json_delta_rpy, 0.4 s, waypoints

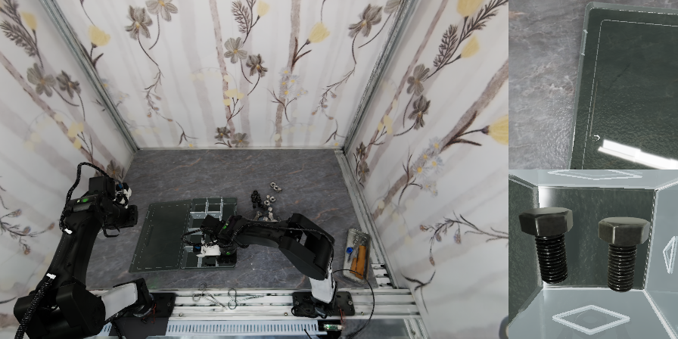R 151 40 32, -3 21 -98, 100 5 -2, 25. L 238 365 162, 32 5 -95, 16 -99 0, 20. Camera -130 -74 887, 64 0 -77, -1 -100 0

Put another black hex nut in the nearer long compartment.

{"right": {"position": {"x": -0.3, "y": -4.3, "z": 22.4}, "rotation": {"roll": -0.2, "pitch": 0.1, "yaw": 0.0}, "grip": 0.26}, "left": {"position": {"x": 0.1, "y": 0.0, "z": -0.2}, "grip": 0.21}}
